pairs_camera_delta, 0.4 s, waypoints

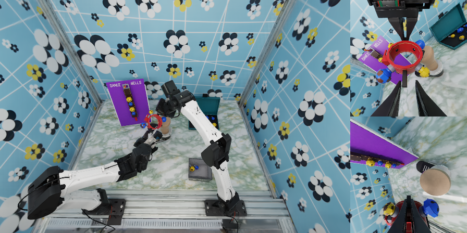R -86 -21 812, -54 23 81, 77 52 36, 8. L -135 92 770, 7 -63 77, 76 53 37, 29. Camera 880, 0 -63 -78

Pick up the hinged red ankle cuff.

R: rotation rx=+0.1 ry=+0.0 rz=+0.0 grip=-8 | L: position x=+2 y=-12 z=+3 rotation rx=+0.4 ry=+1.4 rz=-0.1 grip=-1
